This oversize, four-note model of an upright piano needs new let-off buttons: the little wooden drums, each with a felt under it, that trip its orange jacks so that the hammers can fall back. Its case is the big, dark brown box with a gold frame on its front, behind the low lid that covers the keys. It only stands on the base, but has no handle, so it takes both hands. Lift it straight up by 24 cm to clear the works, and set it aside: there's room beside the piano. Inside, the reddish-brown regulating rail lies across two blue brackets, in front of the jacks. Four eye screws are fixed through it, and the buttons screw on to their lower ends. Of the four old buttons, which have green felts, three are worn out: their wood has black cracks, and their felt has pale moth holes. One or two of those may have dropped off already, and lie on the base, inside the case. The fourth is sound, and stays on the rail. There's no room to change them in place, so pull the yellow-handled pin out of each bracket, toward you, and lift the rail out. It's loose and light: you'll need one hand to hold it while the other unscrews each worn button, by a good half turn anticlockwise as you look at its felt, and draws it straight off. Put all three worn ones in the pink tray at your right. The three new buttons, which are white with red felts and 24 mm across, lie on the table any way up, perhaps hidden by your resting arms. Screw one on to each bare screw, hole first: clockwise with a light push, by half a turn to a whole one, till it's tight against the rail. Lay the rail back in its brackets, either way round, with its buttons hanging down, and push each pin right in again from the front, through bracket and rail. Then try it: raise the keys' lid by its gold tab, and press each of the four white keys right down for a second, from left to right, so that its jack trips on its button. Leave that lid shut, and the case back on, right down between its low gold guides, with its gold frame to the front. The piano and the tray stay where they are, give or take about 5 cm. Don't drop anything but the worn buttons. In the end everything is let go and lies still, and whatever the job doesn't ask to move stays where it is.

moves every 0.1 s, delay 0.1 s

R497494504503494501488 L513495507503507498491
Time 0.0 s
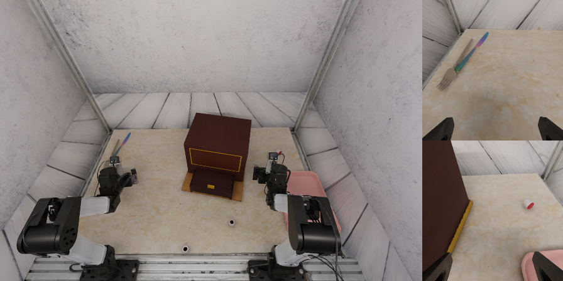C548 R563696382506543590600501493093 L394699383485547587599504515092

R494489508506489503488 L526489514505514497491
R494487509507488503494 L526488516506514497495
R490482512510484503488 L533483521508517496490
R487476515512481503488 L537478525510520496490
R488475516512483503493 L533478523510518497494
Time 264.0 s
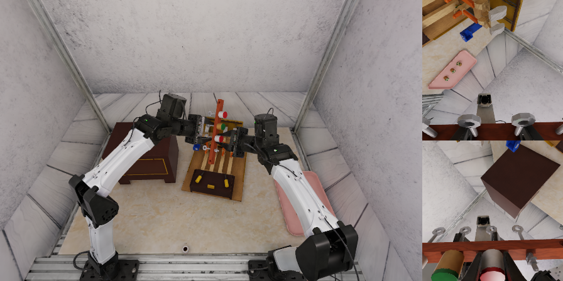C548 R505634371422535552482568429024 L500633380579551534516429569048

R500498499502499499512
R501499500503500498508
R503505502502502497500 L501500498
R503507503501502497500 L501500498497499499490
R503507503501502497500 L501500498
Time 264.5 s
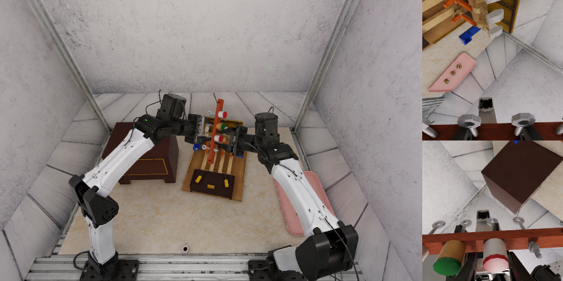C548 R504631371420532550483568429036 L500633381579551535517428567048

R509504499500503497500
R513502496498504498500
R515500493497504499500
R513500493497503500500
R512501493496503500500
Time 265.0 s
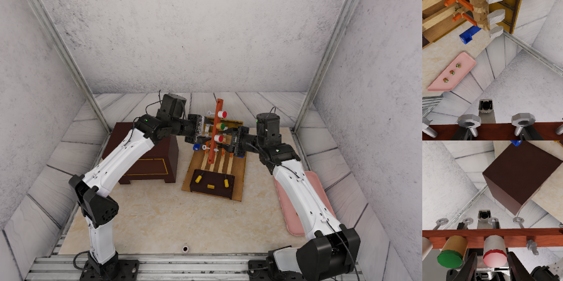C548 R506630370421532552482569430036 L500633381579551535515429569048

R511503494495502500500
R511504493495502500500
R511502492495501501500
R510500491496501501500
R509500491496501501500
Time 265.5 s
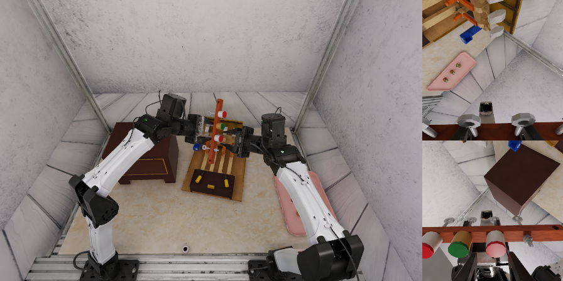C548 R509630368423533554480568429036 L500633381579551535515429569048

R506501492496500501500
R504502494496500501500
R502502495496500501500
R502502496497500501500
R502501496497500501500
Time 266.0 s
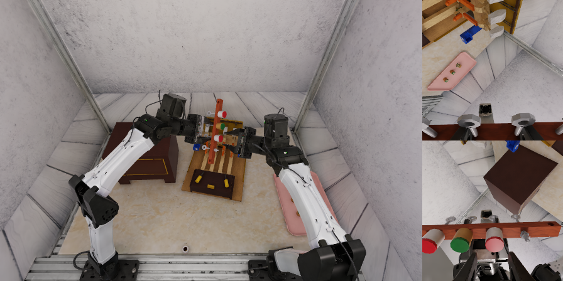C548 R510630367423534554480567429036 L500633381579551535515429569048

R502501496
R502501497
R502500498
hold
hold
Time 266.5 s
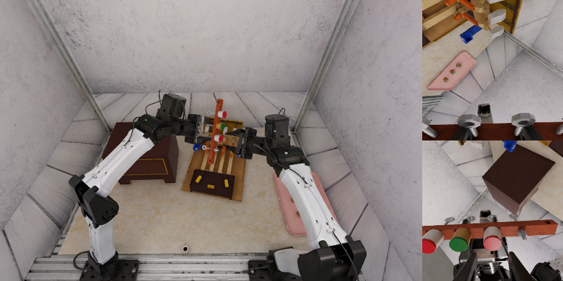C548 R511630367423535553480565427036 L500633381579551535515429569048

hold
hold
hold
R511498491497500502500
R523496481492500503500
R532495473489500504500
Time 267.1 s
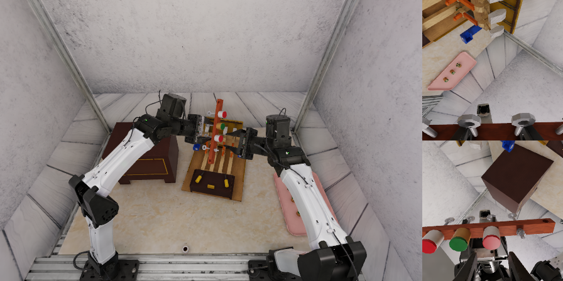C548 R514630365423535553477563426036 L500633381579551535515429569048

R515507466490493499500
R496520462492486493500
R486528466494484491500
R481533468495483489500
R479535471497482487500
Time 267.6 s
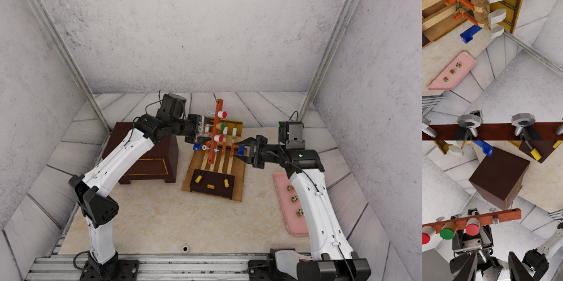C548 R517633354420543543486556418036 L500633380579551535515429569048

R480533475498484487500
R482539476498485486500
R483544478498486484500
R485543480497487485500
R485543480498487484505
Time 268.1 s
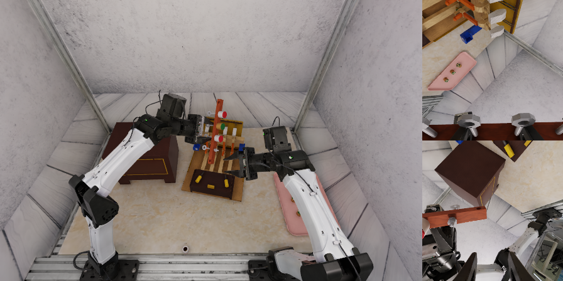C548 R508642344419554525511556418036 L500633381579551535515429569048

R485545480498486483505
R486543481497487484500
R486545480497487483500
R486545479498487483500
R488542480498487484500
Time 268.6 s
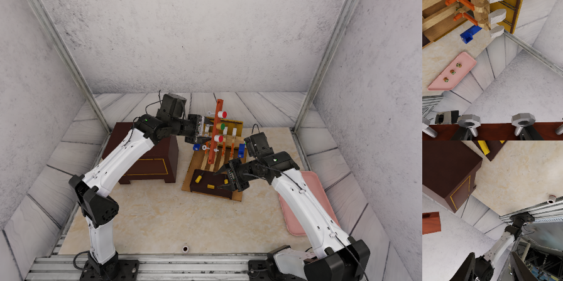C548 R501653336425566510534551421041 L500633381579551535515429569048

R487543480498487483500
R487545480499487482500
R488542480498487483500
R489543480499487483500
R488544480499487482500
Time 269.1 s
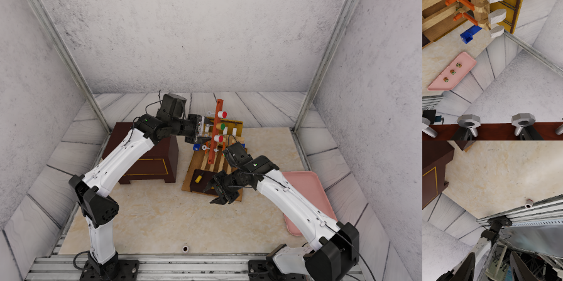C548 R493664328435576497555543428041 L500633381579551535515429569048

R490541480499487483500
R489542480499487483506
R489544480500486483506
R491540480500487484500
R490542479500486483500
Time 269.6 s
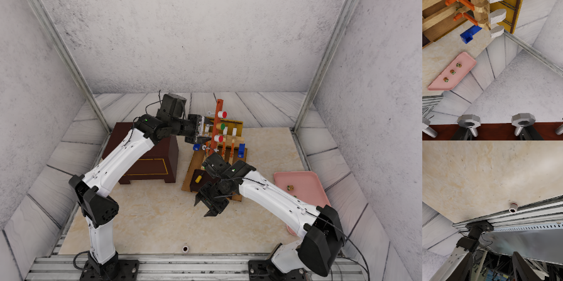C548 R486676319450585484573532439046 L500633381579551535515429569048

R490542479501486483500
R491539481501487484500
R489538481501486484500
R488536482502486484500
R488532484502486486500
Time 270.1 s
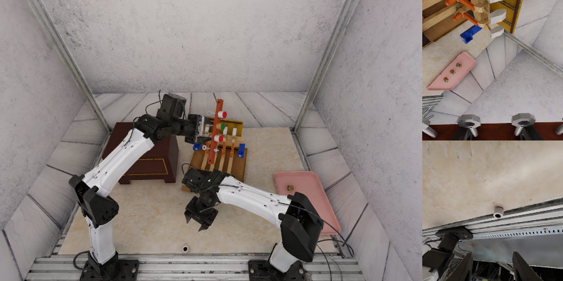C548 R479689311468591475586518452046 L500633381579551535515429569048

R489532482502486485500
R491531484502487486500
R493530484502487486500
R499526487501489487500
R504524491501492489500
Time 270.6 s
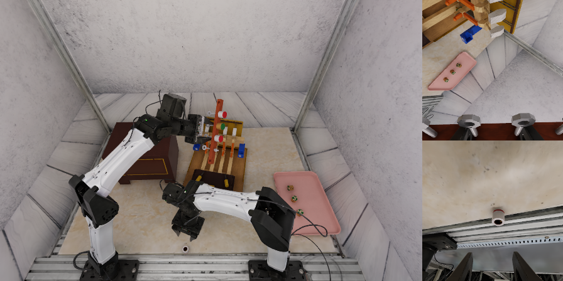C548 R471699305482594471594508466046 L500633381579551535515429569048

R506522495501494491500
R507522496501495492500
R507521496501496492500
R507521495501496493500
R508521495501496493500
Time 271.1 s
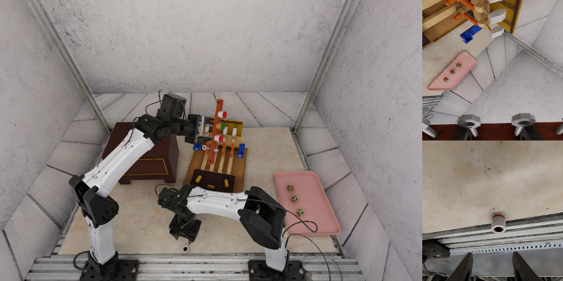C548 R470702304485594471595506469046 L500633381579551535515429569048

R508522495501496492500
R510524494501496491500
R512522494501496491500
R512518494501496492500
R513516495500497492500
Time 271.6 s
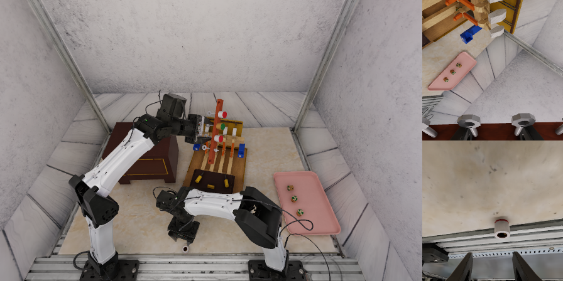C548 R469705304486595471595506470046 L500633381579551535515429569048

R513515495500497492500
R514515495500497492500
R514515495500497492500
R513513495500498493500
R509508497500498495500
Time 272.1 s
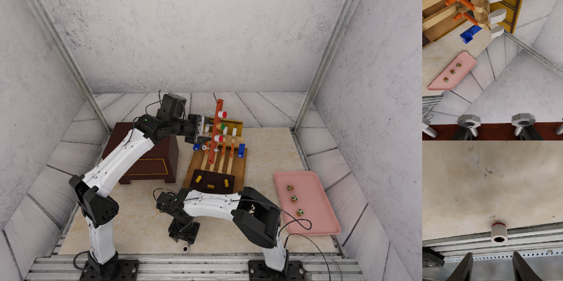C548 R471708303490595471596502472046 L500633381579551535515429569048

R506503498500499497500
R503500500
hold
hold
hold
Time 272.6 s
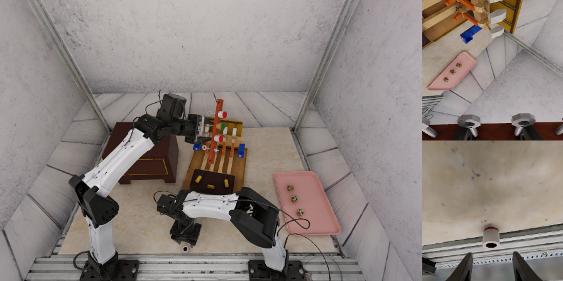C548 R472709303493595471596499473046 L500633381579551535515429569048

hold
hold
R497507498500495500500
R496515497500489500500
R495520496500486500500
R493520496500486502500
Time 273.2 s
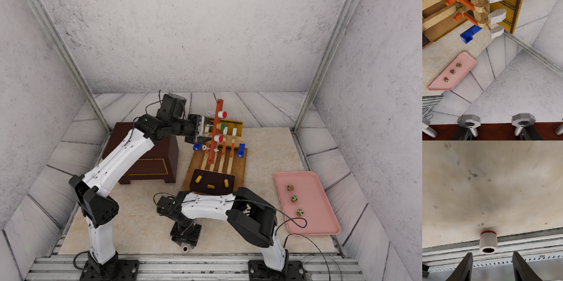C548 R473713301498595469598495480046 L500633381579551535515429569048

R491516498501491504500
R490513499502495505500
R492509500502497504500
R495506500501498502500
R496504501
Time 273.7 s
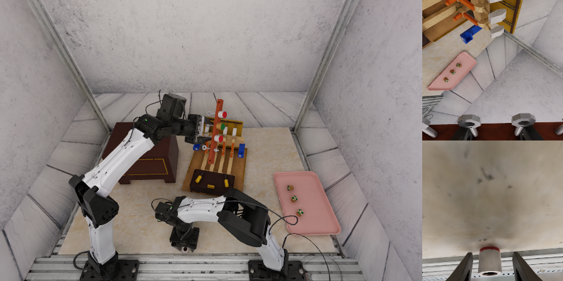C548 R472718300499595469599497488046 L500633381579551535515429569048

R497502501
R497501501501500502495
R496501502501500502495
R497501501501500502490
R499500500500500501490
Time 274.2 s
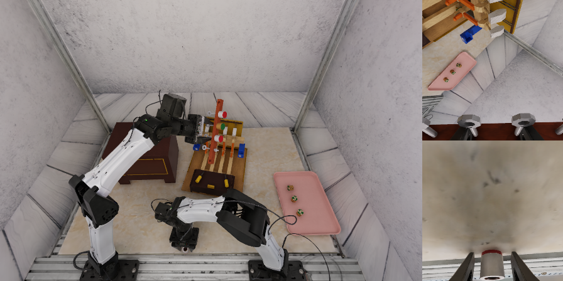C548 R471718300498595470599499488039 L500633381579551535515429569048

R500500500500500500490
R501500500500500500490
R500500500500500500490
R500500500500500500490
R500500500500500500490
